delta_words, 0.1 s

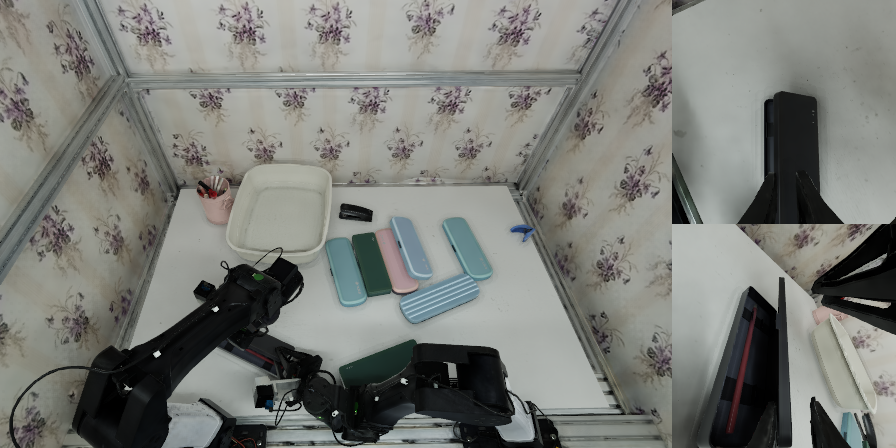R -117 810 301, -70 21 69, 27 -81 52, 22. L -213 761 347, -46 86 21, 43 1 90, 12. Camera 878, 0 77 64, 100 -1 0

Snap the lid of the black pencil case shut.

R right 22 up 5 near 23 tipright 1 open 1 L close 1
